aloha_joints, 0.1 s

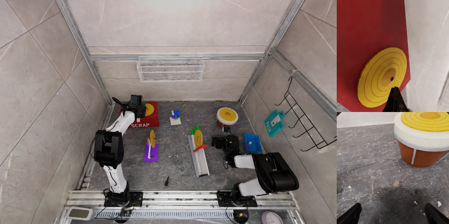R joints 5 86 17 39 3 6, 354 -289 57, 86 0 -52, -3 -100 -6, 95. L joints -7 108 85 -20 -1 -86, 525 240 167, 72 -8 -69, 68 -15 72, 0. Camera -116 60 901, 64 0 -77, 0 -100 0
[-0.121, 1.889, 1.476, -0.346, -0.018, -1.502, 0.00, 0.081, 1.501, 0.289, 0.680, 0.059, 0.109, 1.00]

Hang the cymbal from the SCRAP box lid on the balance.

[-0.135, 1.990, 1.626, -0.444, -0.029, -1.573, 0.00, 0.081, 1.501, 0.289, 0.680, 0.059, 0.109, 1.00]
